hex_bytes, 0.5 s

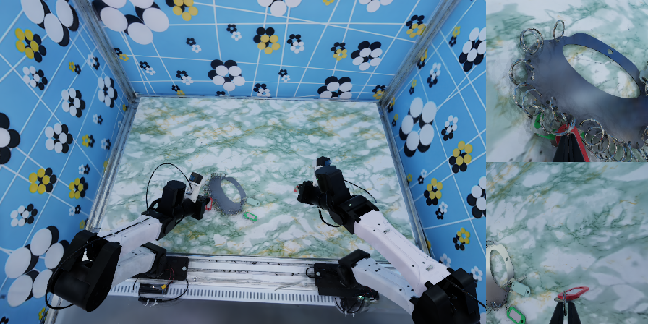R 189 801 358, -32 74 59, 91 41 -2, 3. L -140 895 353, 53 68 51, 83 -30 -47, 2. Camera 918, -1 87 50, 100 1 0

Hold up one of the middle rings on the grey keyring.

9507D17BE7CF9213D1FFF88470982C6497F6B63FFF
